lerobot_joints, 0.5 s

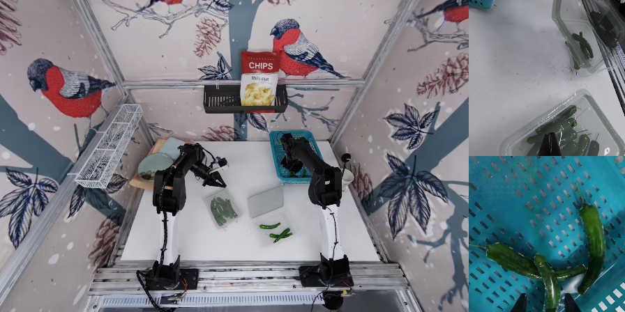R joints 10 139 125 -72 17 50, 487 -266 51, 11 -26 -96, -66 -74 13, 27. L joints -9 132 111 -90 57 86, 357 105 124, -33 -79 -52, -91 11 41, 0. Camera -107 60 898, 64 -1 -77, -2 -100 0
{"right_j1.pos": 10.4, "right_j2.pos": 139.1, "right_j3.pos": 124.8, "right_j4.pos": -71.5, "right_j5.pos": 17.1, "right_j6.pos": 49.9, "right_grip.pos": 28, "left_j1.pos": -8.8, "left_j2.pos": 131.6, "left_j3.pos": 110.5, "left_j4.pos": -89.5, "left_j5.pos": 56.9, "left_j6.pos": 86.4, "left_grip.pos": 0}

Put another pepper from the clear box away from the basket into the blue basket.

{"right_j1.pos": 10.6, "right_j2.pos": 125.4, "right_j3.pos": 123.6, "right_j4.pos": -77.3, "right_j5.pos": 17.5, "right_j6.pos": 49.5, "right_grip.pos": 27, "left_j1.pos": -8.8, "left_j2.pos": 131.6, "left_j3.pos": 110.5, "left_j4.pos": -89.5, "left_j5.pos": 56.9, "left_j6.pos": 86.4, "left_grip.pos": 0}
